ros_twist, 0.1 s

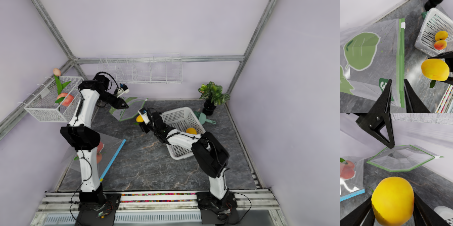R 407 106 168, 64 68 -35, 73 -68 1, 62. L 487 219 214, 24 -51 -82, -70 -68 22, 21. Camera -52 -61 791, 64 -1 -77, -2 -100 0

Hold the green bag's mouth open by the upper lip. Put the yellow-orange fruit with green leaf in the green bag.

right_twist: {linear: {x: 0.043, y: 0.034, z: 0.008}, angular: {x: 0.02, y: -0.04, z: -0.05}}
right_gripper: {position: 0.056}
left_twist: {linear: {x: 0.002, y: 0.000, z: 0.006}, angular: {x: 0.02, y: -0.04, z: 0.00}}
left_gripper: {position: 0.016}
